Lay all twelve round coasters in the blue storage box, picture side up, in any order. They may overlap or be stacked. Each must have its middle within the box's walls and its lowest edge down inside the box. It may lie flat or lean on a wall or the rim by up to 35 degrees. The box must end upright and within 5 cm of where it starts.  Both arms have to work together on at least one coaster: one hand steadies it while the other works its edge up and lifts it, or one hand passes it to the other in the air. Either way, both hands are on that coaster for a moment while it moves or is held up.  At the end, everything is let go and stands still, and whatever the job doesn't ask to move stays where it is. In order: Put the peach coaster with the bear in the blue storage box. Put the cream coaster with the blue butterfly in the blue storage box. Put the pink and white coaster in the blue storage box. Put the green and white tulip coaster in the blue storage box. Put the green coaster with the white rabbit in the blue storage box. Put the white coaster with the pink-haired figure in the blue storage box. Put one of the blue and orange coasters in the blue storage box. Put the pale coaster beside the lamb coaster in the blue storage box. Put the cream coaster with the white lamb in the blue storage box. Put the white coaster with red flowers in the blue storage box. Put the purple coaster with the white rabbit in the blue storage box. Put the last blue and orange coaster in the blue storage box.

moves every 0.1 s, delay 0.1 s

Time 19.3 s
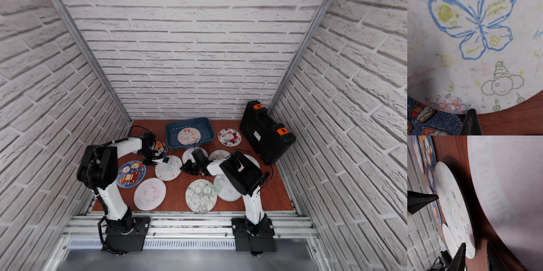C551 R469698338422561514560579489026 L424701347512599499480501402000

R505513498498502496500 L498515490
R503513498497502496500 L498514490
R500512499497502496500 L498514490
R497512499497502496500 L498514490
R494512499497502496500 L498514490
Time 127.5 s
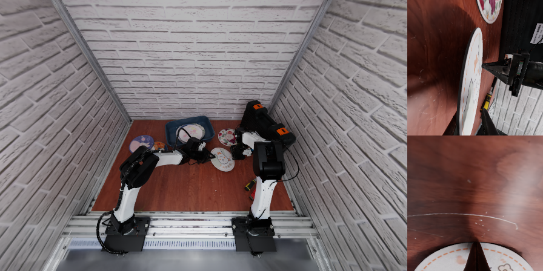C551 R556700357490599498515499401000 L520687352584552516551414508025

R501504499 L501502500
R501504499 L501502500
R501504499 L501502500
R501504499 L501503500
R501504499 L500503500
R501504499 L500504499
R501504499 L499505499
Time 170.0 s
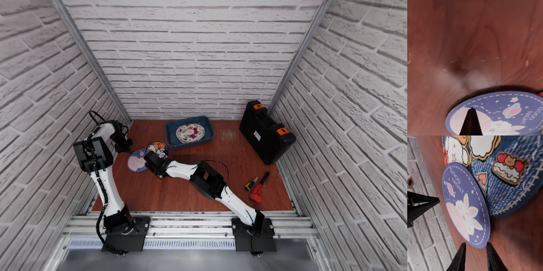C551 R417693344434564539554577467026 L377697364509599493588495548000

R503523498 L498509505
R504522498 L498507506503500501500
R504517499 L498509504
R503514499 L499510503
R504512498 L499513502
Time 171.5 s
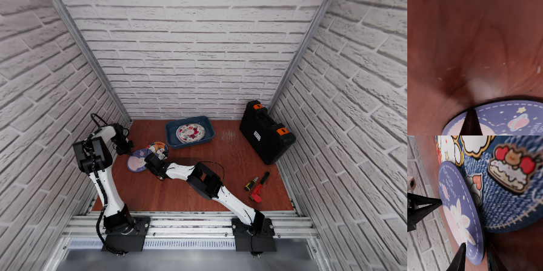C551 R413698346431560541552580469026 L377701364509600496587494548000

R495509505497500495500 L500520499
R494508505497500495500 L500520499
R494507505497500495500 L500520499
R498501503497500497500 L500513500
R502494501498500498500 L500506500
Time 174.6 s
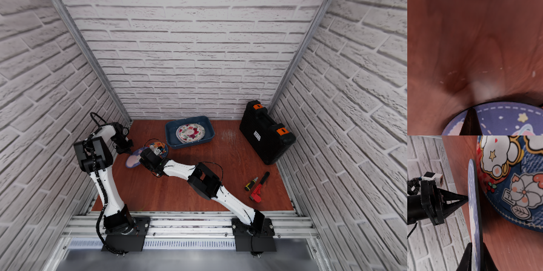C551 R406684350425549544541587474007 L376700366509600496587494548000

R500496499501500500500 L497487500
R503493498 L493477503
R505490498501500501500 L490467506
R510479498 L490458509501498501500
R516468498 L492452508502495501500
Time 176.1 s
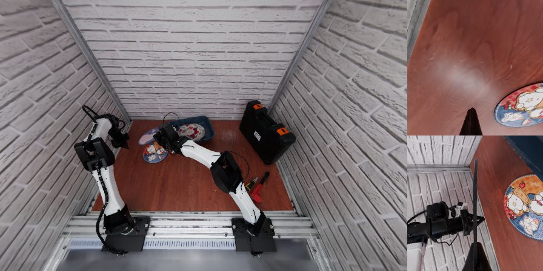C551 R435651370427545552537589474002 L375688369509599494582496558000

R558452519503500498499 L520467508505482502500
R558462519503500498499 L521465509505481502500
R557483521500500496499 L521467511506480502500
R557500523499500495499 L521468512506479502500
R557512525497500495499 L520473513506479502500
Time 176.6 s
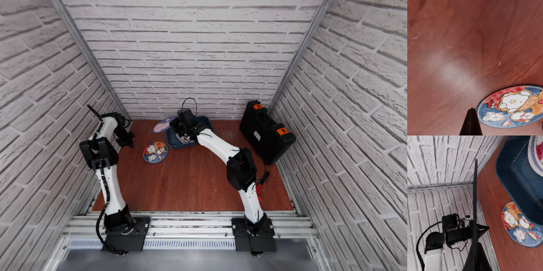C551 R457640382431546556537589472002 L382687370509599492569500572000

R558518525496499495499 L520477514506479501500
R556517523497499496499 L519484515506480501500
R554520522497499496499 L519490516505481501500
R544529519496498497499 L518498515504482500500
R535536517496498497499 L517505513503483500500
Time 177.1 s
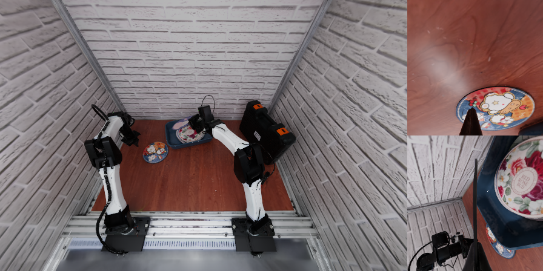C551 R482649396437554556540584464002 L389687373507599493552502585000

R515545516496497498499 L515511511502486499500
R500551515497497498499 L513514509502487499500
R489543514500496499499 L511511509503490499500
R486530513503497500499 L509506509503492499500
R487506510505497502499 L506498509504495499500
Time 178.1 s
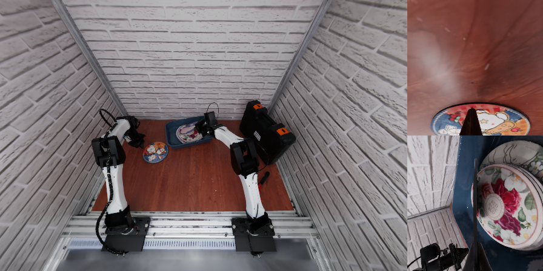C551 R489671404438558553541581459002 L394697376508599492537504593000

R494498500 L504489504503499499500
R496498499 L502488504503499500500
R498498500 L500488504503500500500
R499498500 L499489503503500500500
R500498500 L499489503503500500500
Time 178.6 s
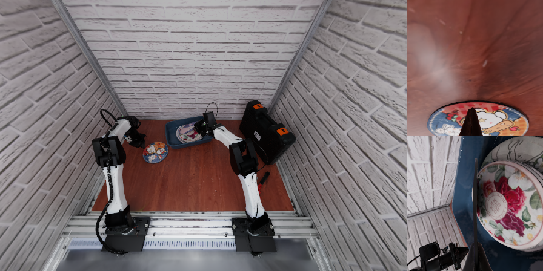C551 R487671404438558553542582461002 L396697376509599492536504593000

R501498500 L499489503
L499491503
L499494502
L499498501
hold
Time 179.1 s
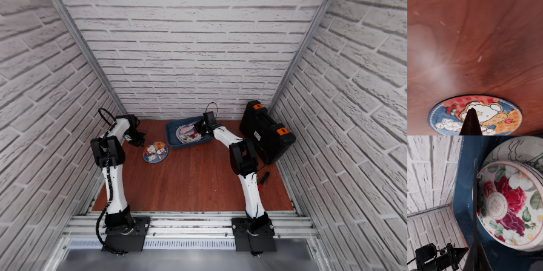C551 R487670404438558553542582461002 L395694377509599495536501593000

hold
hold
L500502499
L499502499
L499502499
L500502499
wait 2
R501500500499500499525
R501501500498500497525
R503510498496500495518
R506521496494500492500
R510537493491501489500 L500501500
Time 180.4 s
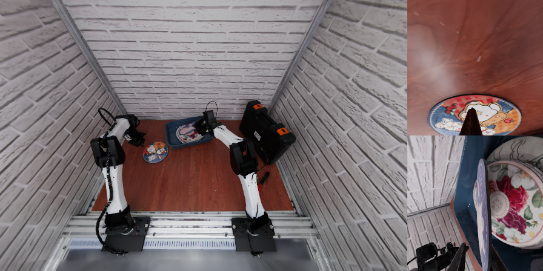C551 R487669404438559552543581461026 L395694377509599496536501593000

R512547492488501486500
R512545492487502484500 L501501500
R511537493486502483500 L501502501
R512521489488501484500 L501502501
R512510485489501485500 L501502501
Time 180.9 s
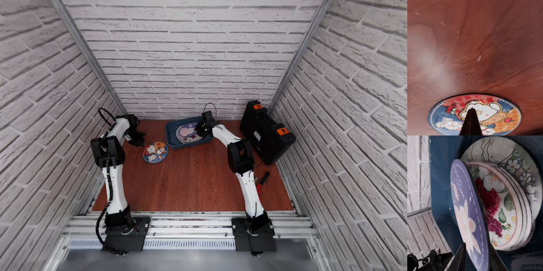C551 R489678403446571544553570452026 L395694377509599496536501593000

R505502476491501488500 L501503500
R498496472494502490500 L501504500
R479490466497503493500 L501504500
R464478463502505496500 L501504500
R451467462506507500500 L501505500
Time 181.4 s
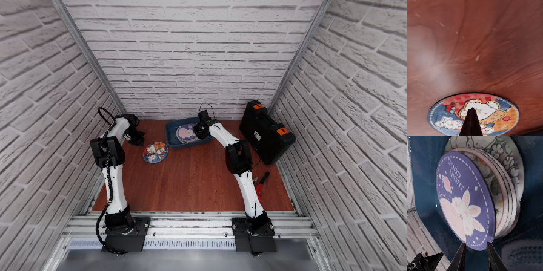C551 R487678395454580538560560447026 L395693378509600496536500593000

R445464462509508502500 L502505499
R446470465510510504500 L502504500
R449478467510512505500
R452492467508513506500
R453501467508514507500
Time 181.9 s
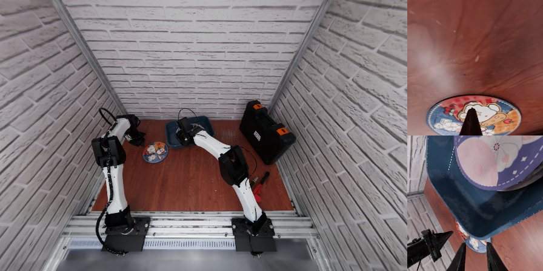C551 R462670376452576544559565452026 L396695378509599495536501593000

R455508465507514508500
R455511464507514509500
R459514466507513510500
R463519469506513510500 L500499501
R474532480505512508500
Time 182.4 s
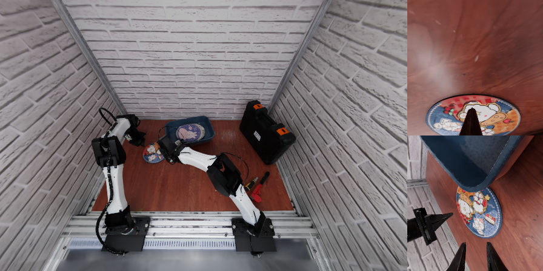C551 R441676357450570551550572452026 L396694378509599495536501593000

R481543489504511505500
R492549499502510502500
R498547504501509501500
R502531505502507500500
R503517505502506500500
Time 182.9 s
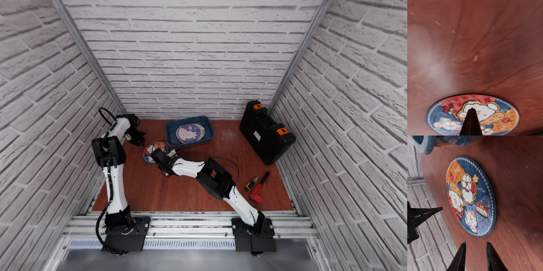C551 R433689351449565556543576450026 L396694378509599495536501593000

R504510503502505500500
R505510502501505499500
R505512501501504499500
R506512500501504498500
R506513500500503498500
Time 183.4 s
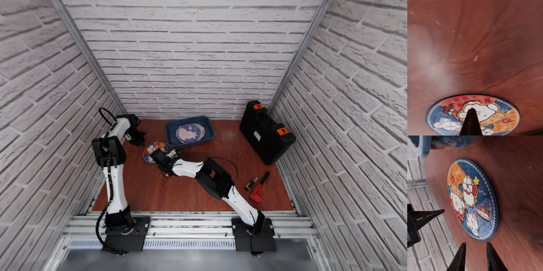C551 R433689353449563558540577451026 L396694378509599495536501593000

R504511499500502498500
R502507499
R501504499
hold
hold
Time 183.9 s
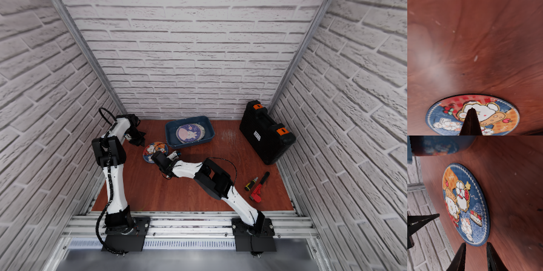C551 R434692352451564560540577450026 L396694378509599495536501593000

hold
hold
R500507499 L502507500
R501514499 L502514499
R501518499 L502517499
R500520499 L501517499
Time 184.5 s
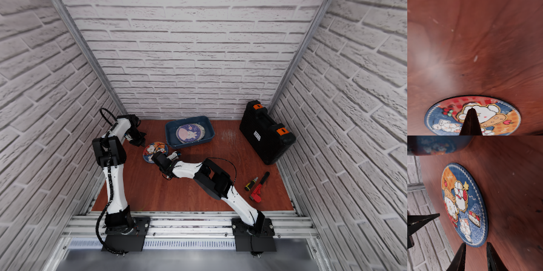C551 R434694352451564560540577450026 L396696377509599494536502593000

R499516500 L500512503
R498512501 L499511503
R499511500 L499512502
R501511499 L500514499
R503512498 L500517498
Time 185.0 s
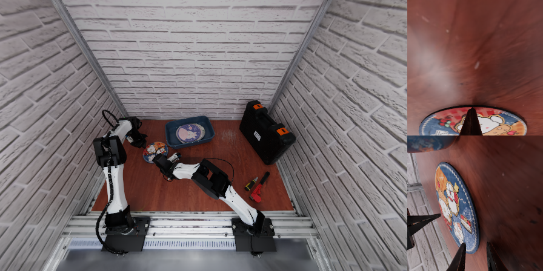C551 R433698353450562561538578451026 L397700377509599495536502593000

R503512497498500497500 L499519498
R504512497498500497500 L499519498
R504512497498500497500 L499522497
R502512498497499497500 L499521497
R501511500497499497500 L499521496
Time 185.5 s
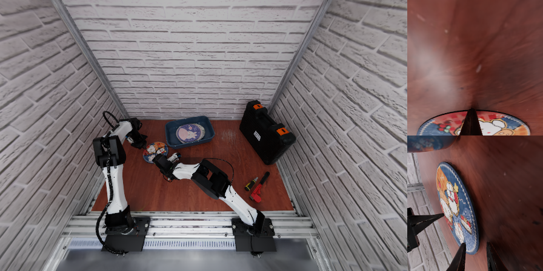C551 R433698353450561561538579452026 L397701377509600496536500593000

R499511502497499497500 L499521496
R498511504497499497500 L500520495
R497511505497499496500 L500520495
R497511507497499496500 L499520495
R497510508497499496500 L499520495
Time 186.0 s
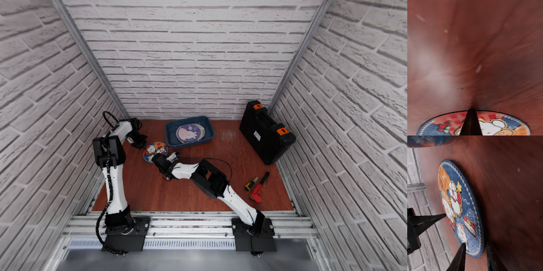C551 R431698355450560562537580452026 L397701377509600497536500593000

R498509509496499496500 L499520495
R497508509496498496500 L500520495
R495506510496498496500 L499520495
R498500508498498497500 L500513496
R502494506 L500505498
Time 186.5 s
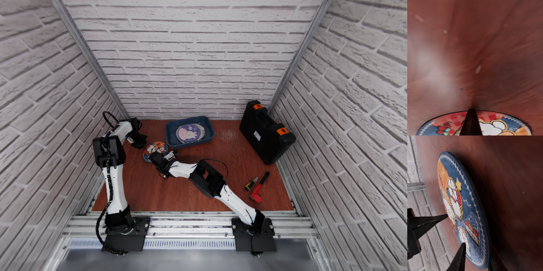C551 R426698357450561561537579452026 L397701377509600497536500593000

R504485505502498500500 L500503499
R503476507505499503500 L499502500
R501467509508499505500 L500502500
R500458510510499507500 L500501500
R500458510509499506500
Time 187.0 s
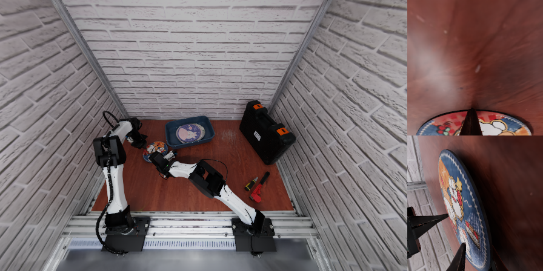C551 R426697357448559562537581454026 L397701377509599496536501593000

R499459510507500506500
R498459511506500506500
R498459511506501506500 L500502500
R498459511506501506500
R498459511506501506500
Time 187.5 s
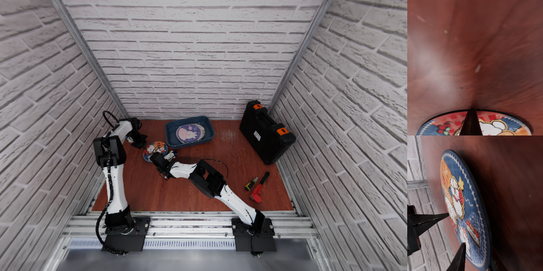C551 R427697357448558563537582456026 L397701377509599496536501593000

R498461510506501506500
R498468509505501505500 L500502500
R499481506503500503500 L500503499
R499495503 L500503498
R499503500 L500503498
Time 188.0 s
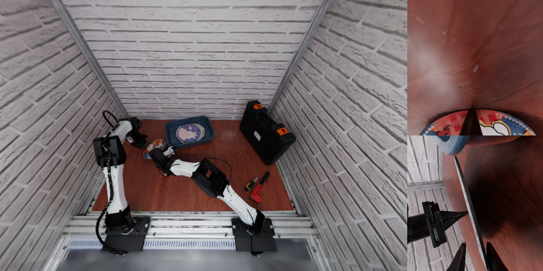C551 R426686360445551566532586460026 L397700378509600496536500593000

R499504499 L500503498
R499504499 L500503498
R499504499 L500503498
R499504499 L500503498
R499504499 L500503498
R499504499 L500502498
R499504499 L500502498
R499503499 L500502498
R499503499 L500502498
R499503499 L500502498
R499503499 L500502498
R499503499 L500501498
R499504499 L500502498
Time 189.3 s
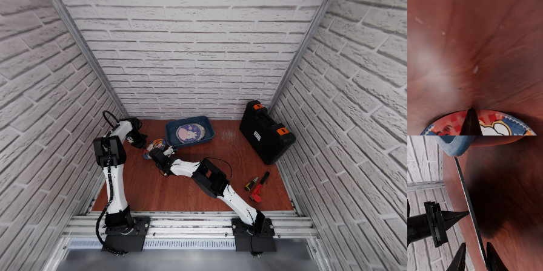C551 R426686360445551566533586460026 L397701378509600496536500593000

R499504499 L500502498
R497495499501500502475 L491490496
R495487498503500503475 L481478494
R496477495504500504490 L471468490
R502476491503501502500 L466463484
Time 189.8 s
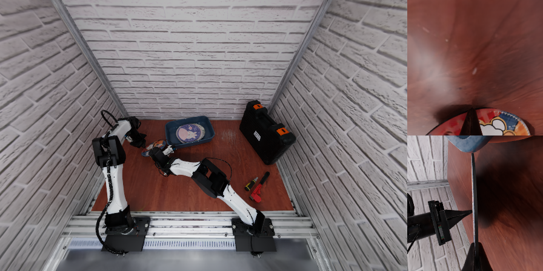C551 R425683361443548567530588463003 L395699378509600497536500593000

R509465488 L469457485
R512447484 L475453488
R514428484 L487456490502503501500
R515416485502502502499 L493456493504503502500
R520418490 L497453496506503502500
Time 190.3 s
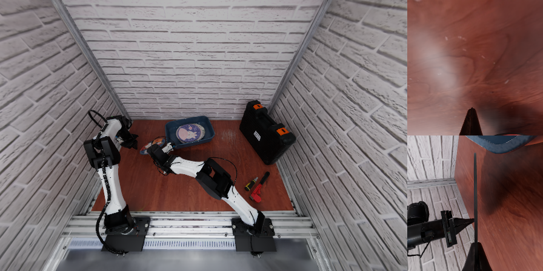C551 R426671358442547567530588464002 L385694371511599490534506594000

R523425495 L496450496507502503500
R531437507 L496447494508501503500
R539447517500502497499 L497448493507501503500
R550459530499501496499 L498450491507501503500
R557465539499501496499 L499453490506501502500
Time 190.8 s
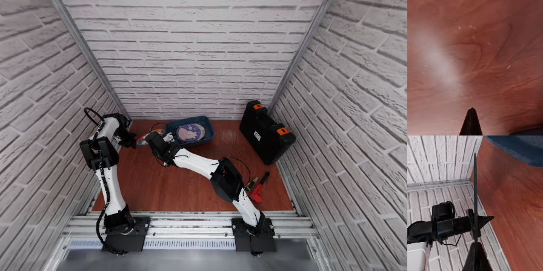C551 R433647360442546568528589464002 L386687369511599490535505593000

R559470539500500497499 L499454488506501502500
R557473535500498497499 L499454488506501502500
R552481531500496498499 L499455488506502502500
R550489530499496498499 L499456488506502502500
R548503530498496497499 L500459488506501502500
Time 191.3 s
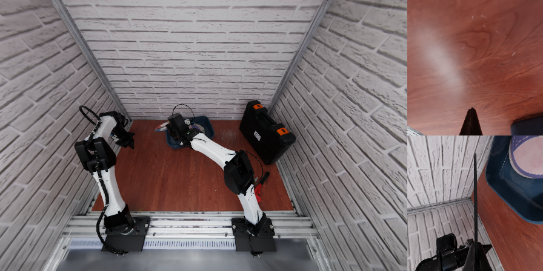C551 R457642380447550569530587461002 L387680365511599490536506593000

R547513530497496497499 L500461487506501502500
R545522528496496497499 L499463488507501503500
R544533528495495497499 L499465490507501503500
R537546524494495496499 L498468492507501503500
R530557521493495496499 L497471495508501503500
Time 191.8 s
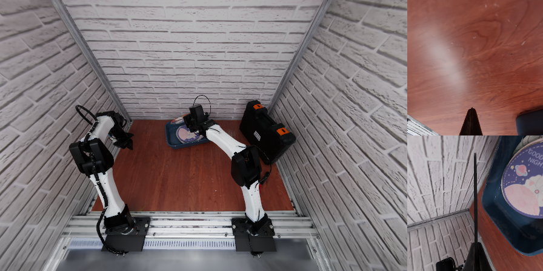C551 R478644396449552568531585459002 L388676360512599489536507593000

R517562514494496497499 L497474496508501503500
R506559509497496499499 L497476497508501503500
R499547505499496500499 L496475500509501503500
R496536504501497501499 L495475501509501503500
R495519503503498501499 L495474503510501503500
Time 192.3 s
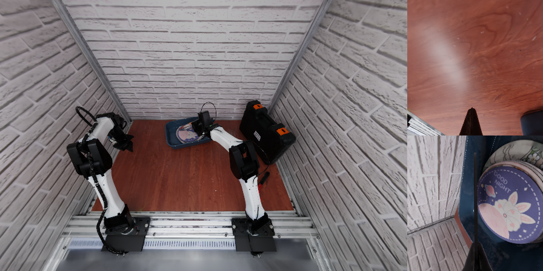C551 R486666402449559562535580452002 L389677356512598487536508593000

R496509501503498501499 L495473504510501503500
R497505500 L495472504509501503500
R498506498 L494472505509501503500
R499508498 L494472504509500503500
R499508497 L495474504508500503500
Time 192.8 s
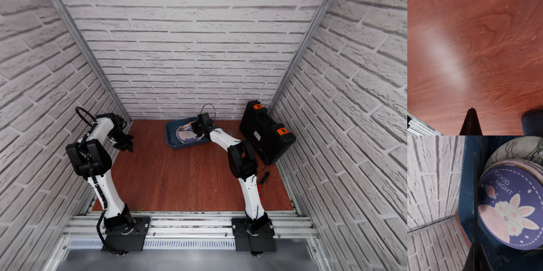C551 R485668403448557563535582455002 L389676356512599489537506593000

R499508497 L496479504507500503500
R499505498 L497489503504500502500
R499502499 L498498501
L498502501
L499503501
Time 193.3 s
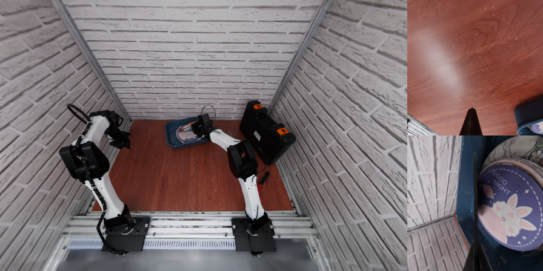C551 R485669403447557563535582455002 L388670357510599496536500593000

L499503500
L499503500
L500504500
L500503500
L500503500
L500503500
L500503500
R501502500498501499525 L501500499501503500540
R500503500497500497525 L501496497503506501540
